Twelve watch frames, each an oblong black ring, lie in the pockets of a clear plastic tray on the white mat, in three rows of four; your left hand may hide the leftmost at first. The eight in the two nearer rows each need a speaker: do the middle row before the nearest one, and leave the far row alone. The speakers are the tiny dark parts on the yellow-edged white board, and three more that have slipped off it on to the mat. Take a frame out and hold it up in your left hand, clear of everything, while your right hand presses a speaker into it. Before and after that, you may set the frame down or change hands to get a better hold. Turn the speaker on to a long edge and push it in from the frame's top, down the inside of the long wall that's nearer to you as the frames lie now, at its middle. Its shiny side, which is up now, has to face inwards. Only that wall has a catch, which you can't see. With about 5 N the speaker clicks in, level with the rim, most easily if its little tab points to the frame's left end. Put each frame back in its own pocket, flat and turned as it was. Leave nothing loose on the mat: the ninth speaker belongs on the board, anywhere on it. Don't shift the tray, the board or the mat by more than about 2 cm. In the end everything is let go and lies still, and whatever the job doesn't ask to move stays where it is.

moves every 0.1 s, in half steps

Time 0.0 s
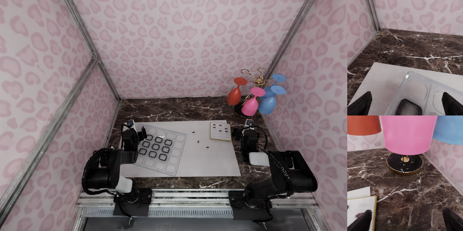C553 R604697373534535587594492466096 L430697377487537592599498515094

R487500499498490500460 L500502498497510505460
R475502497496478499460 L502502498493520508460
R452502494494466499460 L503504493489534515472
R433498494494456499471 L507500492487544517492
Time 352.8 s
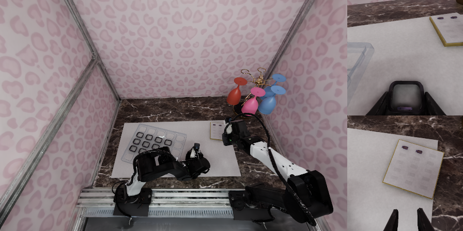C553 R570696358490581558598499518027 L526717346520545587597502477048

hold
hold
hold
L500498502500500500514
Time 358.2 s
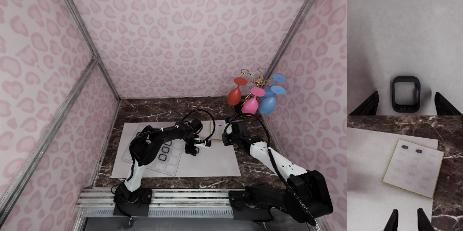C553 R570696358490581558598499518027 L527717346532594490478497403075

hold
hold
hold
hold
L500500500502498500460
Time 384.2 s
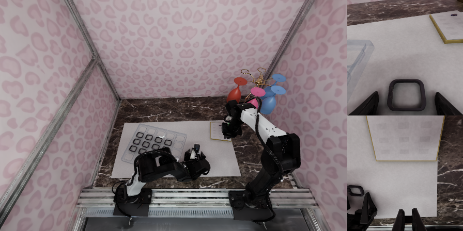C553 R570694354491600496598508484012 L526718344520545587597503477076

L502498500500500498460
L502498500500500498460
L502498500500500498460
L502498500500500498460
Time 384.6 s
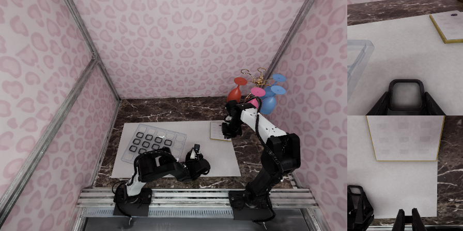C553 R570694354491600496598508484012 L526718344520545587597503477047

L502498500500500498460
L500498500500500498460
L500474500
L500452500
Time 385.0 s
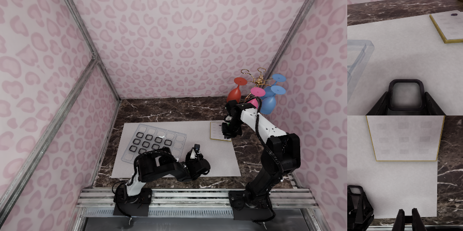C553 R570694354491600496598508484012 L526717344519545587597503477047

L503426514510500498490
L509406531522500495490
L508424529522500497490
R485498505 L506434550530498498490
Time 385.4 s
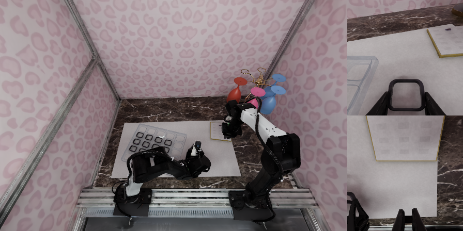C553 R570694354491600496598508484012 L527708347520539590597505476048

R472494512 L510436567536498497490
R470494512 L512444565536498495490
R450496515498500500490 L512456565538498496490
R434502516494502499490 L515458560540500498490
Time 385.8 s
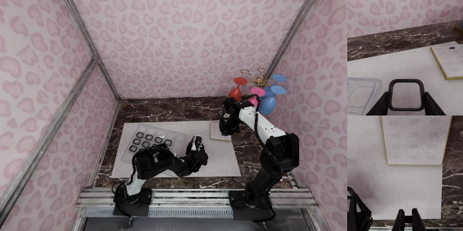C553 R565690358490599501598510485012 L527703357519525595597509479048

R436504516492502500490 L517458554538500496490
R432504516492502500490 L513456544535500493490
R431502514490504500490 L511454534533502491490
R422500518492504500490 L510458529533502491490
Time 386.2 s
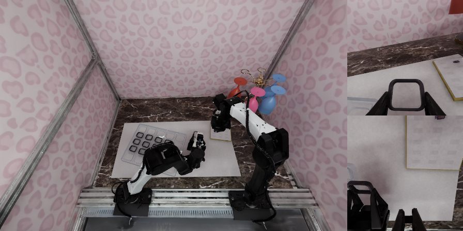C553 R553688363489599502598511486012 L529700364518510598597513481048

R442506508491504498490 L506468521525502493490
R444508506489504498490 L504476511517502494490
R440508508489504496490 L505478503511504494490
R434506516489504498490 L504482501507504494490
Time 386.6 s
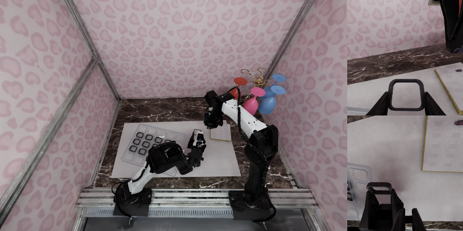C553 R543685367488599503598513486012 L529698366517503598598513483048

R428516509489502498490 L504490501505504497490
R438526499489502496490 L504494501504504497490
R448530495489504496490 L504496501
R466528493489504496490
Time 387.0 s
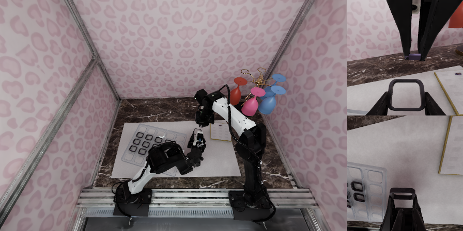C553 R533685369487599503598514486012 L529696366517501599598512483048

R480536490491502496490 L504504499
R489542486491502496490 L502504500
R490548484491502496490
R488548482491500498490
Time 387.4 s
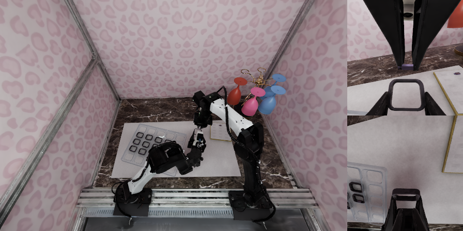C553 R531688368488599501598512485012 L530696366518501598598512482048

R487540486
R488534490
R489530488
R489530486
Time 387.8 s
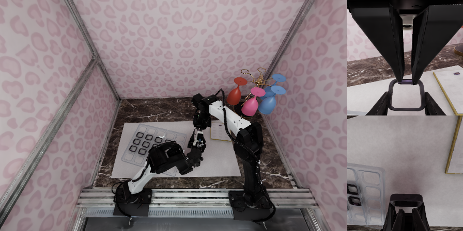C553 R531693367489599499598511485012 L530696366518501598598512482048

R491524486
R492514489
R492504491
R492500491
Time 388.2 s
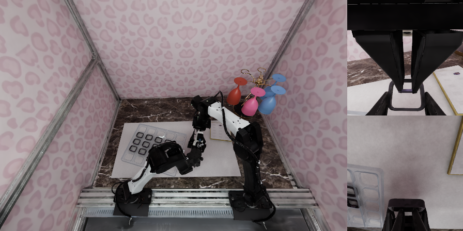C553 R530695367489599499598511485012 L530696366518501598598512482048

R494502491
R494502489
R494500491
R496500493
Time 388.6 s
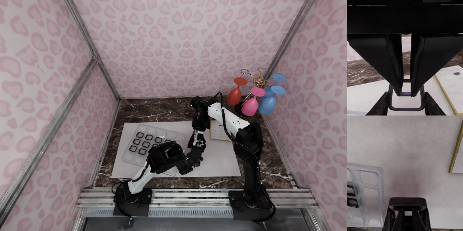C553 R530695366489599499598511485012 L530696366518501598598512482048

hold
hold
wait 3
R500506500
R500514500497500496490
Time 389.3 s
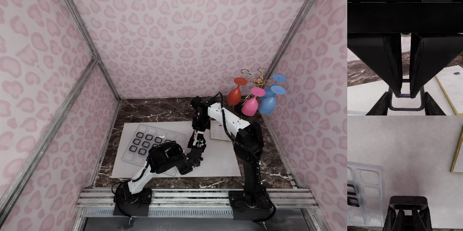C553 R530695366488599499598511485012 L530697366518501598598512482048

R502516500
R500518502495500497490
R500524500495500495490
R502528500493500495490
R502530500493500495490
R502534500492500493490
R502538500491500494490
R502542500490500492490
R502546500490500492490
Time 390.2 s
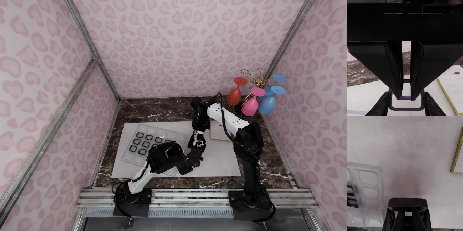C553 R530697365489599498598511484012 L530697366518501598598512482048

R502544500490500492490
R501538506493500495490
R502536512495500497490
R501536516498500498490
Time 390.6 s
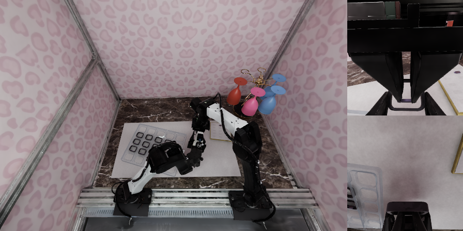C553 R529698366489599497598510484012 L530697366518501598597512482048

R501534516
R501538516 L502496500
R502542512495500495490 L500496500
R504540509495500495490 L500496502
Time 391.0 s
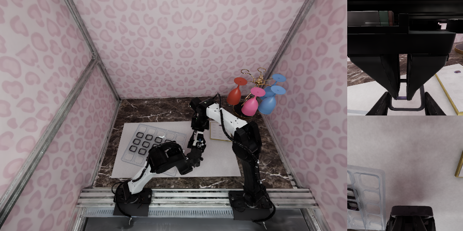C553 R528698367487599498598512484012 L530697366518502598597513482048

R508538507494500493490 L500496500
R508538507494500493490 L502496500
R508536507494500493490 L502494500
R508536507494500493490 L502496500
R508536507494500493490 L502496500
R508534507494500493490 L502494500
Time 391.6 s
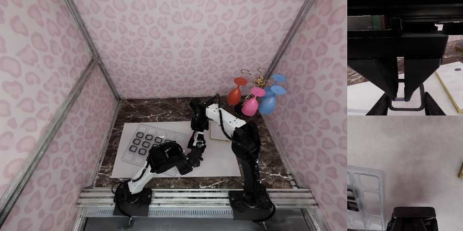C553 R528700367487599497598512484012 L530699366519503598597515481048

R509526506496500493490 L502488502503500495490
R509516506 L502480500504500491490
R511510504 L502474500506502489490
R511508504 L502474502506500489490
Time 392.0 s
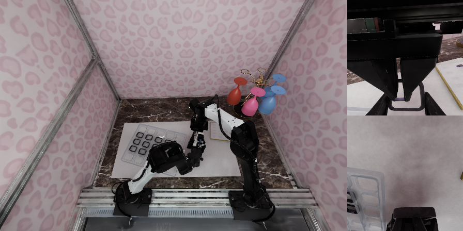C553 R527702367488599496598512484012 L529700366518504598597517481048

R513508501 L500474502506500489490
R511508502 L502474500504500489490
R511508502 L502474502504500489490
R511508502 L502476502504500489490
R511508502 L500476502504500491490
R511508502 L502476500504500491490
R513508501 L502478500504500491490
R513510501 L502480500504500491490
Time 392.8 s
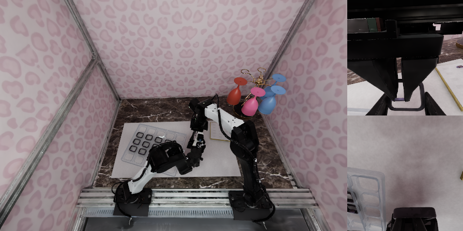C553 R527701367487599496598512484012 L529700366519504598597516481048

R513510501 L502480500505500493490
R513510501 L502480500503500493490
R513510501 L502482500503500493490
R513510501 L502482500503500493490
R513510501 L500482500503500493490
R513512501 L500482500503500493490
R513510501 L500484500503500493490
R513510501 L500484500503500493490
R513512501 L500484500503500493490
R513512501 L500486500503500493490
R513514501 L500486500503500495490
R513514501 L500486500
R513514501 L500488500
R513514501 L500488500
R513514501 L500488500
R513514501 L500488500
R513514501 L500488500
R513514501 L500488500503500495490
R513514501 L500488500503500493490
R513514501 L500488500503500493490
R513516501 L500488500503500493490
R511504496 L500490500503500493490
R512494489 L500490500503500493490
R511488485 L500490500503500493490
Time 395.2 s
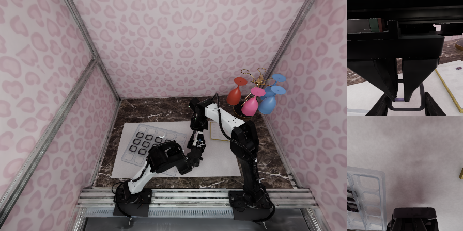C553 R527700367487599496598512484012 L529699366519503598597515481048

R512484481 L500492500503500495490
R511482483501500496490
R511480483502498498490
R511478483504498497490 L500504500
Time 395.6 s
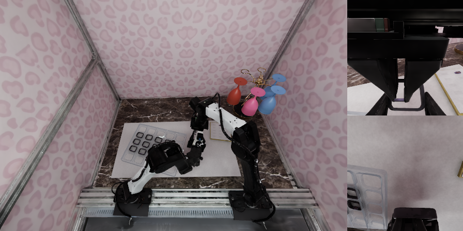C553 R527698367486599498598513484012 L529696366519501598597512481048

R511474483 L500508500
R509472486504498499490 L500512500
R509470486506498499490 L500516502
R509472486 L500518502497500507490
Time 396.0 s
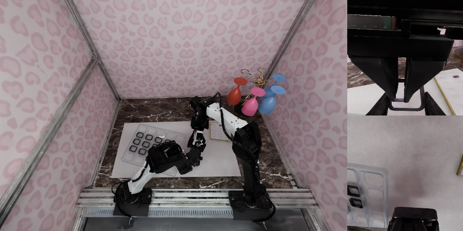C553 R527696367486599499598514484012 L530694366519499598598509481048

R510476488 L500520502495500507490
R510480488 L500524502494500509490
R510482488 L500528502494500511490
R510482488 L500526502494500511490
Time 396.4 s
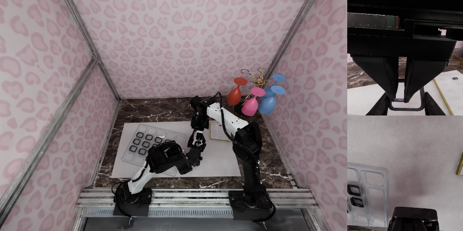C553 R527696367485599499598514484012 L530694366519498598598508481048

R510482488 L500526502494500511490
R508484488 L500526502494500511490
R506486489 L498528500494500511490
R502488489 L496528501494498511490
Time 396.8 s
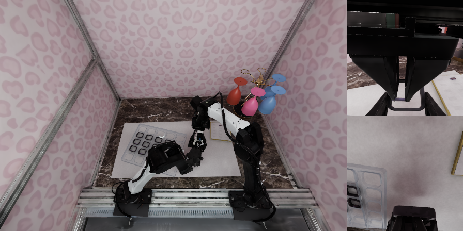C553 R529695367488599501598512485012 L531694366520498598598508480048

R498488490 L494526501494498511490
R494490491 L494524501496498509490
R493490495 L494522501496498509490
R493490495 L494522501495498507490
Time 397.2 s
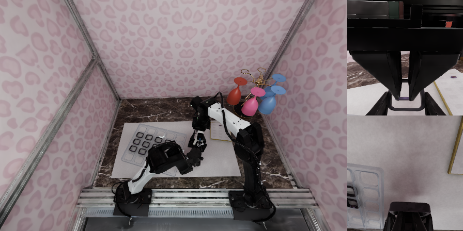C553 R530695366490599500598510485012 L530694366519499598598509481048

R491490498 L494520501497498507490
R488490502501500506490 L498518498497500507490
R489490506502502508490 L502516498497502505490
R489492506504502507490 L502516498497502505490
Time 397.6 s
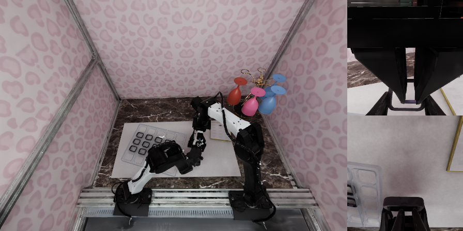C553 R531695365490599499598510485012 L530695366518500598598510482048

R489492508503502505490 L502514498
R491492506 L502512498
R493496508 L502510498
R495498507 L502508498
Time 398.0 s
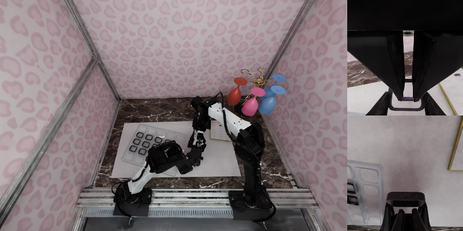C553 R530694365489599499598511485012 L530696366518501598598511482048

R495498507 L500506498
R497500505 L500504498
R497500505
R499502504
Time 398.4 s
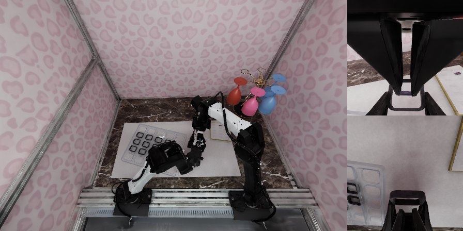C553 R530693365488599500598512485012 L530697366518501598598512482048

hold
R500504500
R500506498
R502506500
R502504500
R502504500
R500504498
R500510498
R498516498496498499490
R498518498
R499518496
R499518496
R499518496
R499518496
R499518496
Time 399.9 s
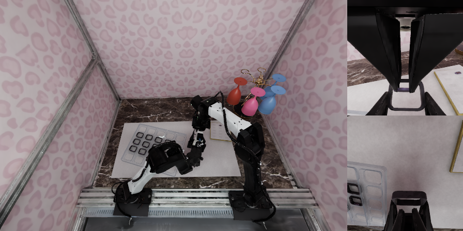C553 R529693366487599501598513484012 L529697366518501598598512482048

R499516496
R501512496
R501508496
R502504498
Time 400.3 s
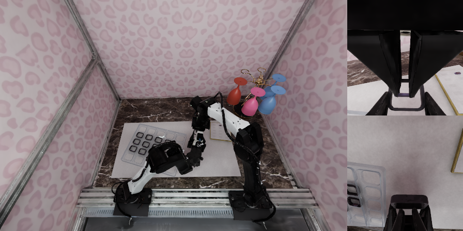C553 R529695366488599499598512484012 L529697366518501598598512482048

R502502498
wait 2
R502502498
R502504498
R502504498
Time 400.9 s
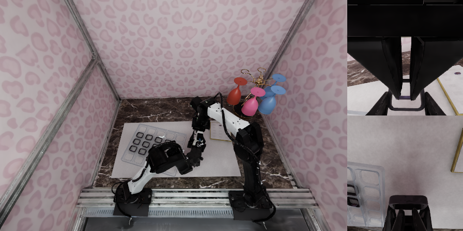C553 R529696365488599499598512484012 L529697366518501598598512482048

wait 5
R500502500500500498490
R500508500497500496490
R502512500
R500516500495500497490
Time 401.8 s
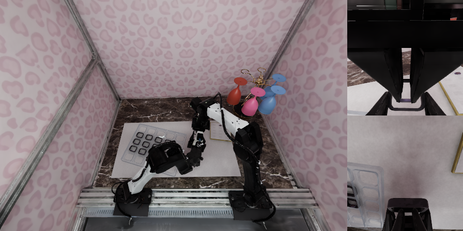C553 R529697365489599498598511484012 L529697366518501598598512482048

R500514500
R502514500495500497490
R500514500
R502514500497500496490
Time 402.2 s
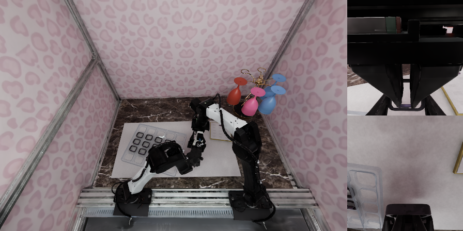C553 R529699365489599496598510484012 L530697366518501598598512481048

R502514502497500495490
R504516499495500495490
R504518499495500495490
R502516502 L500494500
